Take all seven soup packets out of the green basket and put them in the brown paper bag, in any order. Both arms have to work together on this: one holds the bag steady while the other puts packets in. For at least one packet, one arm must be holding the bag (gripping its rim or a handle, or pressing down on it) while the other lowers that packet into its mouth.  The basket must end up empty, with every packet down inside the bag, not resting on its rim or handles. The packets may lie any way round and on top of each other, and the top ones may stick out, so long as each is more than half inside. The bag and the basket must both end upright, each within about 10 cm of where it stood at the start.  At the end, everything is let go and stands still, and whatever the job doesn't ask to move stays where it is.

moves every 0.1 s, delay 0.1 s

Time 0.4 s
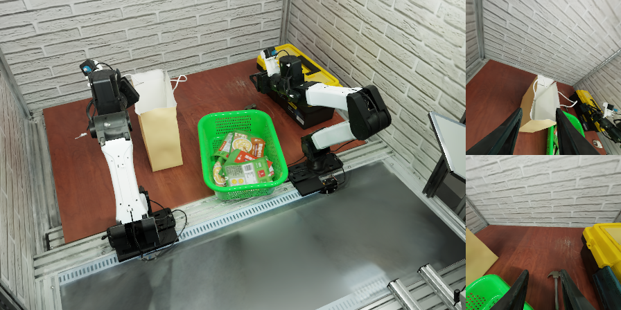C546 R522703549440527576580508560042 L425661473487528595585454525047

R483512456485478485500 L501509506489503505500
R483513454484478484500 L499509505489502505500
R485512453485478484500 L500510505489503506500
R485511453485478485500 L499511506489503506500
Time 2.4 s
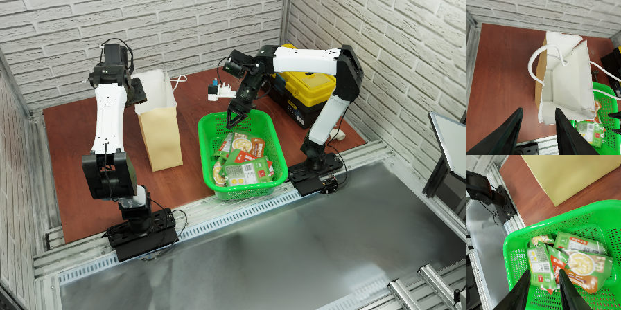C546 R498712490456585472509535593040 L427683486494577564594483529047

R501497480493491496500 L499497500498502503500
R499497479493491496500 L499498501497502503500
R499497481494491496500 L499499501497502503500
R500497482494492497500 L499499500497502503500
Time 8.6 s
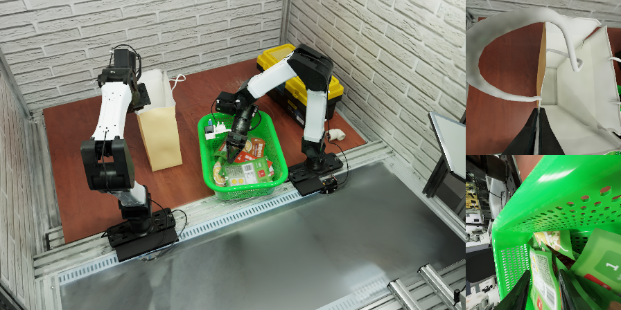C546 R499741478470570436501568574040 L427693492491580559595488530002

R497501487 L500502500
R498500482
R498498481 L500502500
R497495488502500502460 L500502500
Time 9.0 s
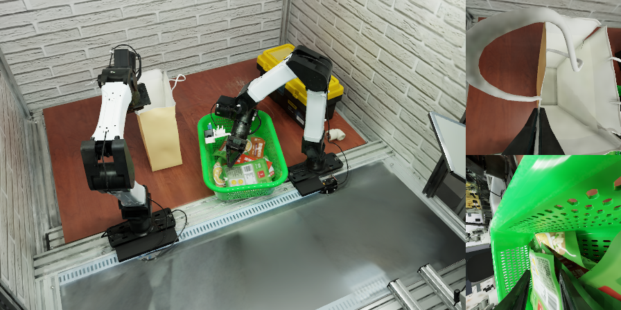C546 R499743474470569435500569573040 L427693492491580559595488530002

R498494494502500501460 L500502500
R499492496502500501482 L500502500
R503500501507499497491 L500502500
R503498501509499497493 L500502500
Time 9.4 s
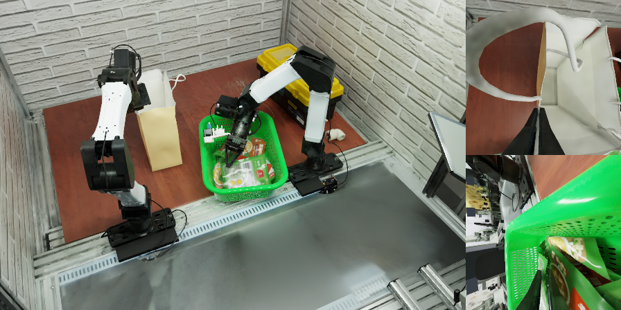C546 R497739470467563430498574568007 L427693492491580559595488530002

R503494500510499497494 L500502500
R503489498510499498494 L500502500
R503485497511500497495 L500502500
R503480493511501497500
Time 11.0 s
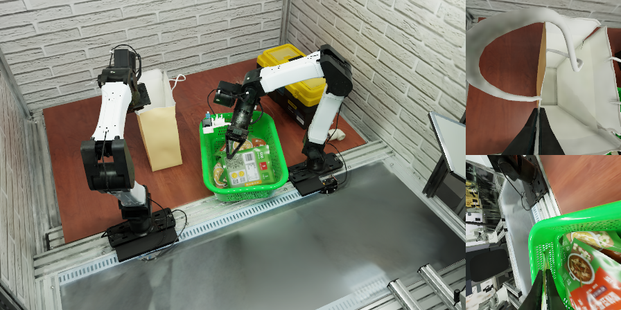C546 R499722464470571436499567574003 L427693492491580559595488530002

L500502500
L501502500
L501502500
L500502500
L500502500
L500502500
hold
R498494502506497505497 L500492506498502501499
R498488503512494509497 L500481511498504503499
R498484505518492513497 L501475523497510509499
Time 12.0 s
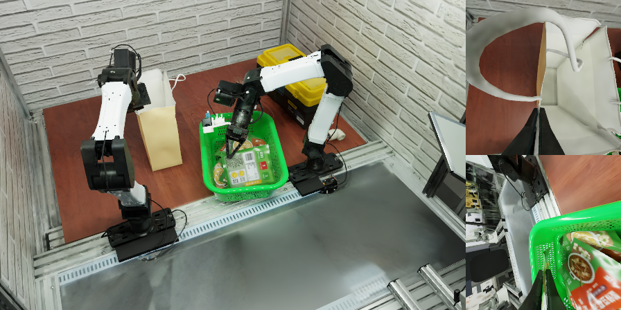C546 R498721464469571437498566575003 L427693494491581558595488531002

R498484507522491515497 L502473528497516514499
R498487510524491515497 L503472530498520518499
R497488511525491514497 L502474532498522520499
R494487513526491514497 L502477529498522521499
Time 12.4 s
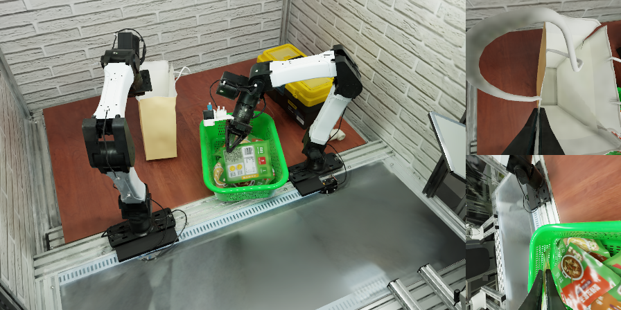C546 R498714464463576447483550585003 L427687505490581557598499519002

R491485514526491515497 L502480527499523521499
R489485515527491515497 L503484520500523521499
R487485516527491515497 L503486517502523521499
R485484517527491515497 L504486517504524522499
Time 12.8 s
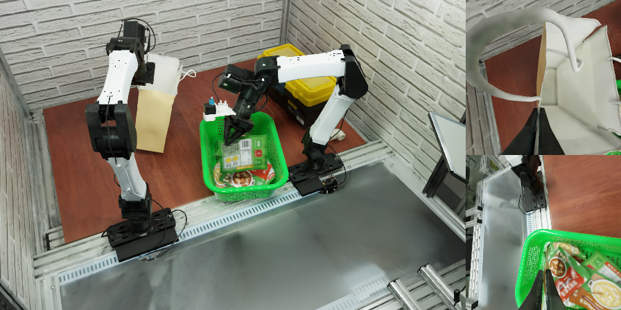C546 R496708466456581461469527591003 L428685514487581558599517498002

R483482518527491516497 L504485521506524522499
R481480518527491516497 L502488519507524521499
R479478518527491517497 L501494517507524521499
R476476518527491518497 L499499511508524521499
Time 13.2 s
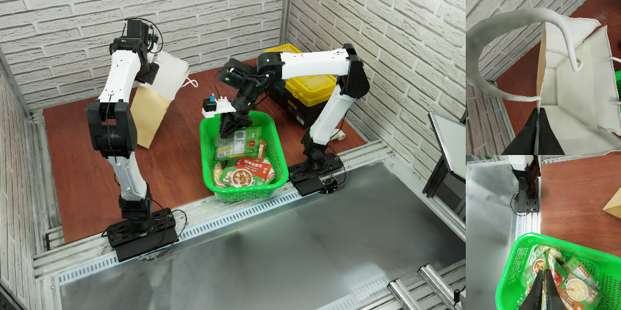C546 R493703469448582474459502591003 L430685519486577563591535477002

R473476519527491518497 L498496507511524520499
R471474519527491519497 L498494503512525519499
R469473519527491520497 L496494503512525519499
R468474520527491520497 L493499503513525518499
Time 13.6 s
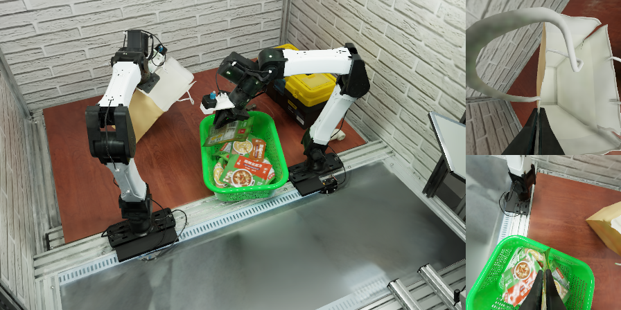C546 R488696473439578487452477584003 L429689520487570570577552462002

R467474520527491520497 L493503501514525518499
R465473520527491520497 L495503501511520514499
R464472521527492521497 L496504501508515510499
R464473521526493520497 L499502503505510506499
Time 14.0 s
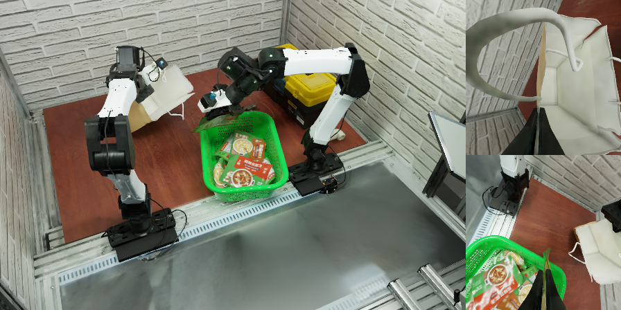C546 R482691477429570495448452571003 L426693520492561579560566454002

R466476521524494518497 L501502501503507504499
R470481519521495516497 L501502499502505502499
R476488517516498512497 L501501498501503501499
R479491515513499510497 L501499497
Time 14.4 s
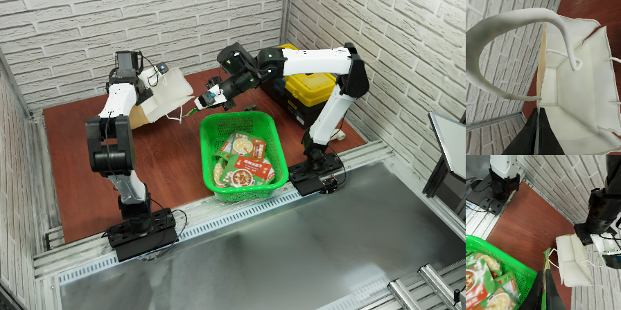C546 R475684480419559500451433556003 L426695521494558581555570454002

R481495514512499508497 L501499497
R482498514512500507497 L501498496
R482499513511500507497 L500498496
R483499513511500507497 L501498496
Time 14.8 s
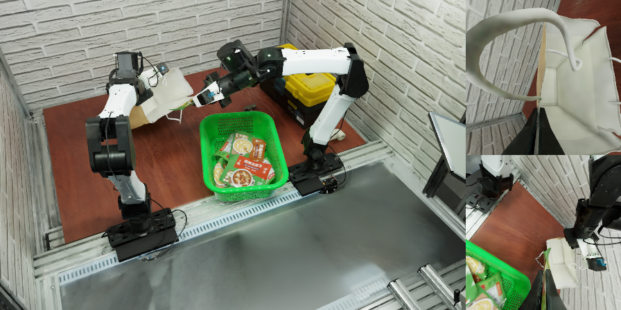C546 R472681481416554502454426548003 L426695521494558581554570454002

R483499514511500507497 L501498496
R484499513509501506497 L501499497
R486501511507501505497 L501499497
R488503510505502503497 L501499498
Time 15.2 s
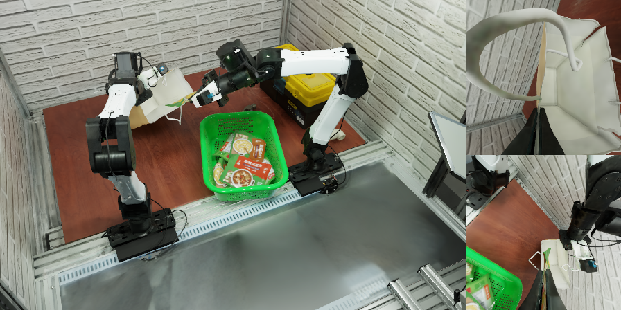C546 R470680483413550503456421542003 L426695521495558581554570454002

R490503509504503503497 L501499498
R491504509504503502497
R491504509504503502497
R491504508503503502497
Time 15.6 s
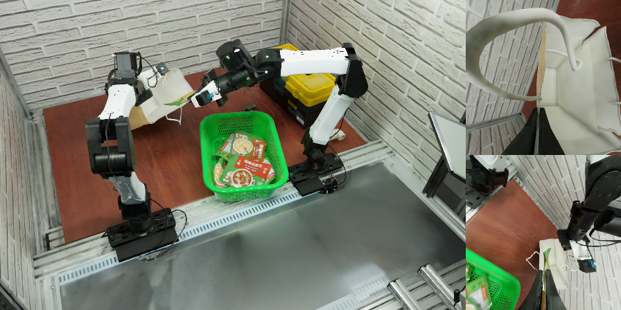C546 R470680483413549504456420541003 L426695520496558581554570453002

R492504508503503502497
R495502506502502502497
R497498504
R498497502
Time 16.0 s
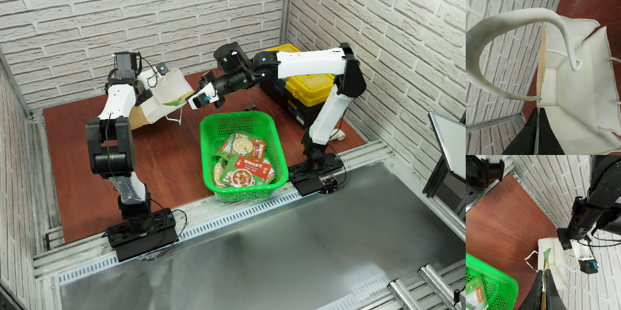C546 R468682485413548507458418540003 L426695520496558581554570453002

R499498500
hold
hold
hold
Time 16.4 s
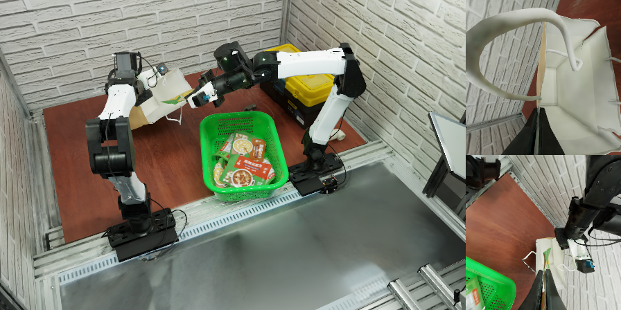C546 R467681485412547507459418539003 L426695520496558581554570453002

hold
R496508511494497499497
R492515523488495499497
R491516523488494499497
R485520514490493498497
R478518506492491498497
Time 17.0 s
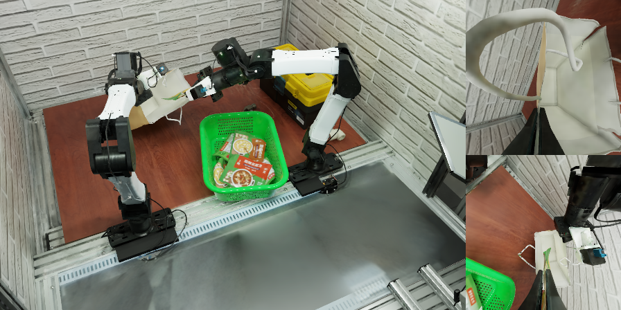C546 R466685496413549506459422547003 L426695520496558581554570453002

R475517507493492498497
R472514514494494499497
R471508515495495502497
R472505514496496503497 L502499501
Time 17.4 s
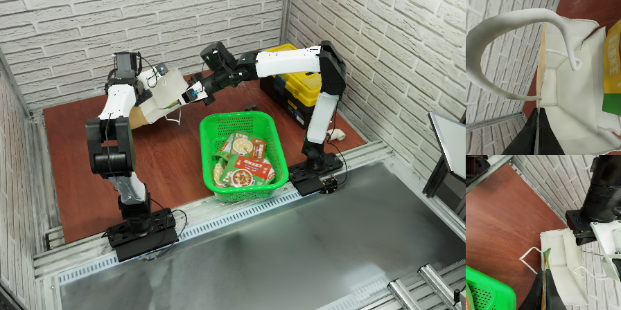C546 R459695500416555499452428550003 L425695520493558581554570454002

R471512517497496502497 L506499501500503498499
R470519519498497502497 L510499501500504497499
R472521518499497501497 L511500501500505496499
R474523517500497501497 L512500501500505495498
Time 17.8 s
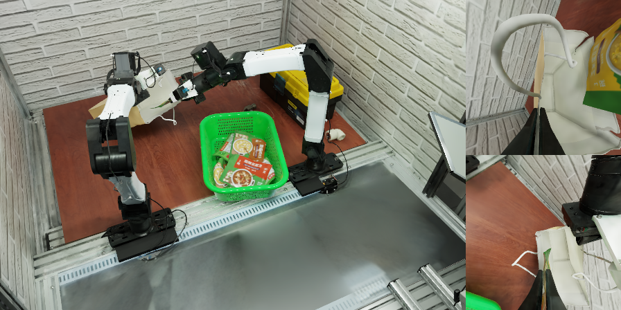C546 R451699506415553497453428552003 L422695520489558581553572455003

R478522515 L512500501500505495498
R482519512498497500497 L508502500499503496498
R486515505497497499497 L503503500
R489513504497497500497 L503503500
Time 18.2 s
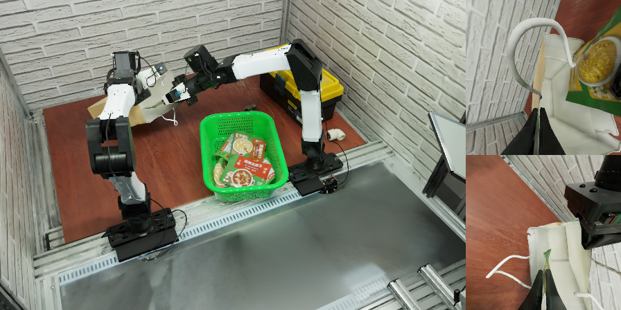C546 R444704512415553498454427550003 L425694520494557582553571454003

R489514504497497500497 L503503500
R490514504497497499497 L503502500
R489515505497497499497 L503502500
R490516505497497499497 L503502500
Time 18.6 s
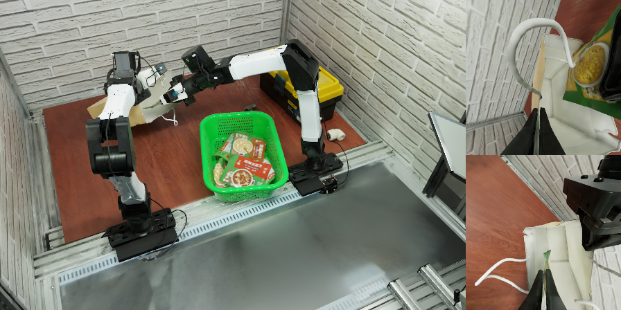C546 R442705513415552498454427550003 L424694520493558581553571454003

R491517505497497499497 L503501499
R491517505497497499497 L503501499
R492518505497497498497 L503501499
R494517504497498498497 L503501499
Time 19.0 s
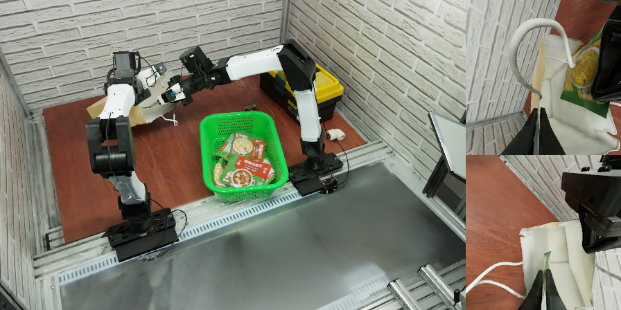C546 R440706514414551497455426550003 L424694520493558581554571454003

R496517504498498497497 L503501499
R498516504498498497497 L503501499
R498516504498499497497 L503501499
R498515504498499497497 L503501499
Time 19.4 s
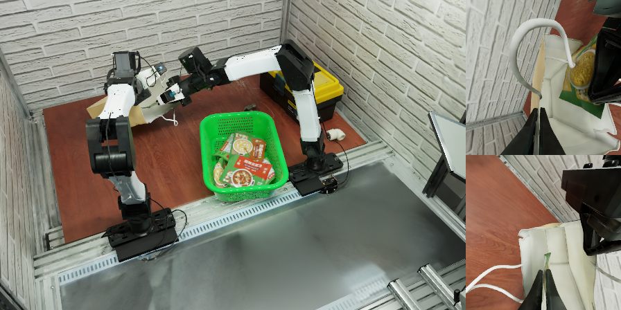C546 R439707514414550496455426550003 L424694520493558581554571454003

R498516504498499497497 L503501499
R498515504498499497497 L503501499
R498515504498499497497 L503501499
R506502496498499497497 L502501499
R513490488498499497497 L502501499
R519484482498499497497 L502501499
R524480477498499497497
R526474471 L497502500
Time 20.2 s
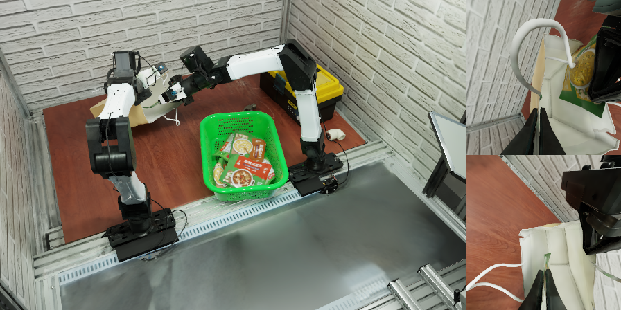C546 R442705514415553497453428551003 L427694520498558581555568452004

R526469464 L492502500500496504498
R526463459498497502497 L487504501500494506498
R526459455498496503497 L484506501499493506498
R517465461497495503497 L481509502498491507499
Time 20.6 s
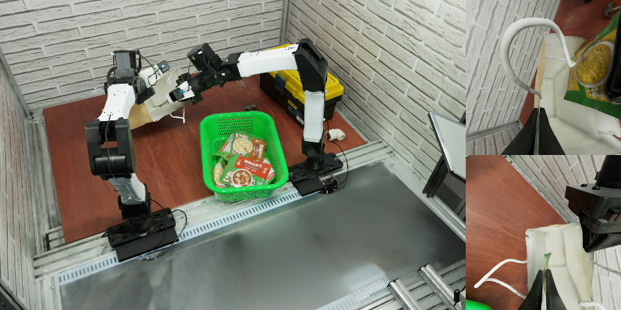C546 R450701509417556501453428551003 L431692520505556583555568451002

R509472467496494504497 L479512502497490507499
R503477474496493505497 L476512502497489508499
R503485485497496503497 L475511501497489508499
R503488490497497502497 L475511501497489509499
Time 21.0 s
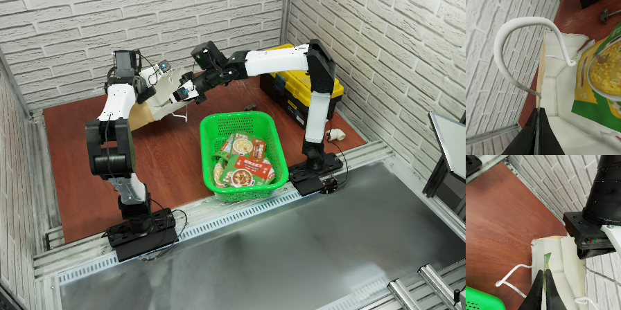C546 R453696502416554498452428550003 L432692520508555583555567450002

R503488491497498502497 L476511501497489509499
R503489491498498502497 L477511500497490508499
R502491493 L477510499497489508499
R501495495 L477510499497490508499
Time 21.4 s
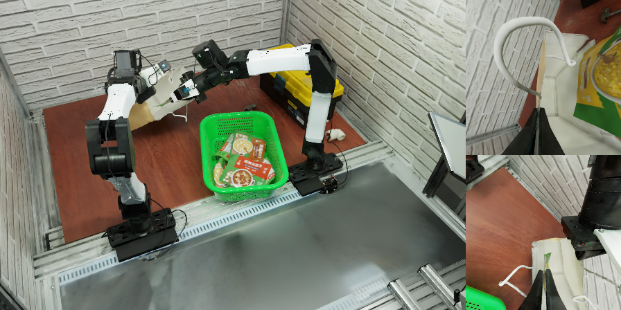C546 R453694501415553497453428551003 L432692520508555583555567450002

R500499498 L479510499496490508499
L480510498497490508499
L481509497497491507499
L483508497497492506499
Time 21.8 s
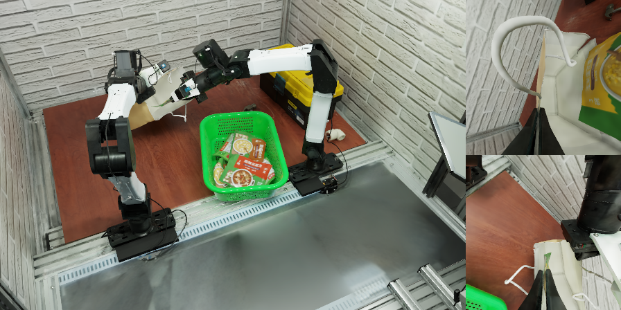C546 R454693500415553495453428551003 L430692521505555583555568452002

L485507497497493505499
L487506497497494505499
L490505497497495504499
L493504498498497503499
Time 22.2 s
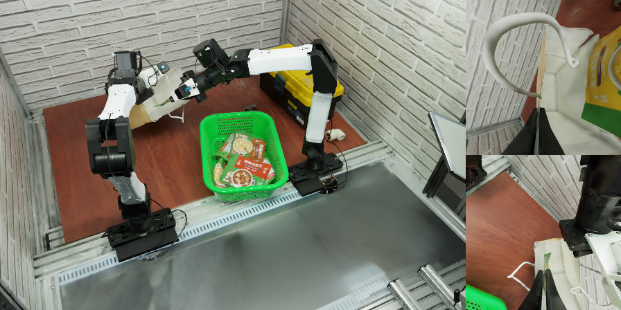C546 R453692500415553495453428551003 L428693521499556583554569453002

L496502498
L498501499
hold
hold
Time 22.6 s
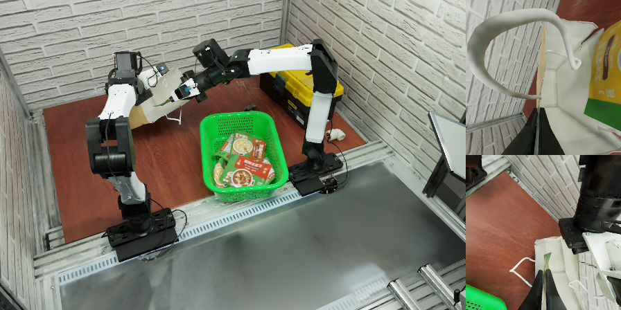C546 R453692500415553495453428551003 L426694520495558581554570453002

L502499501
L502499501
L503499501
L503499501
R498503503504495503497 L503499501
R496505504508490506497 L503499501
R490514511509486509497 L503499501
R485526517508483509497 L502499501
